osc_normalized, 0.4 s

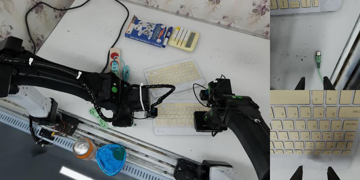R 171 -252 40, 3 2 -100, 34 -94 -1, 40. L 97 18 52, 4 -16 -99, -96 -29 1, 26. Camera -82 -77 722, 41 15 -90, 35 -94 0

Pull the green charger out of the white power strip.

[0.090, 0.270, 0.166, 0.035, -0.102, 0.004, 0.11, 0.242, 0.008, 0.245, 0.041, 0.066, 0.347, 0.23]
